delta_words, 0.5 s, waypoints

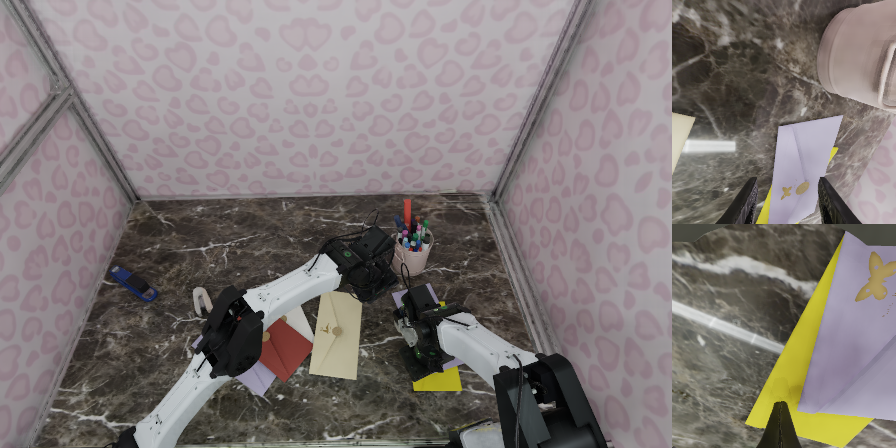R 186 887 302, -1 100 2, 91 0 42, 0. L 120 847 482, 47 86 21, 78 -52 36, 45. Camera 917, 0 78 63, 100 0 0

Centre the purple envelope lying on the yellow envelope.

R left 1 up 29 away 43 tipaway 3 cw 1 tipleft 1 open 61 L left 71 up 61 near 24 tipnear 2 ccw 9 tipleft 10 open 8
